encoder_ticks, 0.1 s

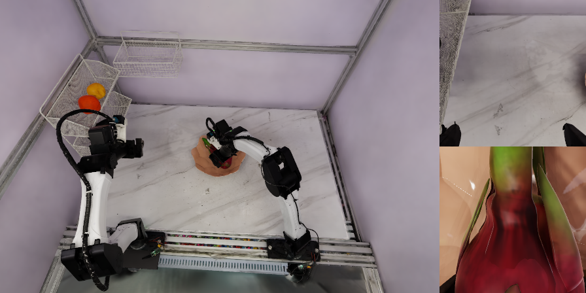R joints 36 124 98 -48 -3 -11, 380 -6 51, 19 21 -96, 74 -68 0, 92. L joints 13 57 62 -46 10 8, 295 342 262, 76 0 -66, 0 -100 0, 88. Camera -182 -20 975, 56 2 -83, 5 -100 1
2458,3460,3168,1504,2011,1928,92,2192,2694,2755,1521,2159,2142,88

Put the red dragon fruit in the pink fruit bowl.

2453,3389,3190,1416,2011,1922,93,2192,2694,2755,1521,2159,2142,90
